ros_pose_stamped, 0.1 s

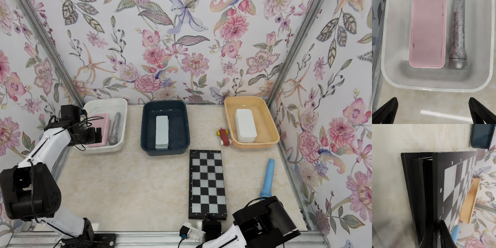R 87 -157 40, 85 0 -52, 52 -2 85, 9. L 395 369 151, 47 8 -88, 16 -99 0, 92. Camera -138 -58 888, 64 -1 -77, -1 -100 1
right_pose: {position: {x: 0.0866, y: -0.1575, z: 0.0400}, orientation: {x: 0.622, y: 0.610, z: 0.349, w: 0.344}}
right_gripper: {position: 0.0088}
left_pose: {position: {x: 0.3947, y: 0.3689, z: 0.1512}, orientation: {x: -0.966, y: -0.077, z: -0.247, w: 0.021}}
left_gripper: {position: 0.0924}

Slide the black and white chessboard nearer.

right_pose: {position: {x: 0.0710, y: -0.1547, z: 0.0393}, orientation: {x: 0.648, y: 0.593, z: 0.328, w: 0.347}}
right_gripper: {position: 0.0000}
left_pose: {position: {x: 0.3947, y: 0.3689, z: 0.1515}, orientation: {x: -0.966, y: -0.077, z: -0.247, w: 0.021}}
left_gripper: {position: 0.0936}
